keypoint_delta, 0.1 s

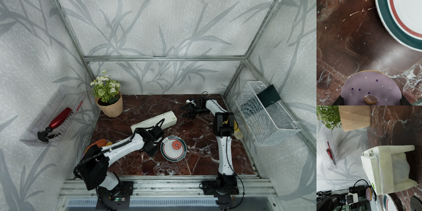R 183 793 581, -98 20 -4, 20 98 -1, 92. L -53 819 304, 5 99 12, 77 4 -64, 53. Camera 898, 0 77 63, 100 0 0

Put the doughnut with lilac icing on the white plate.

R500500500499496500501505500 L533499505510496507524499508
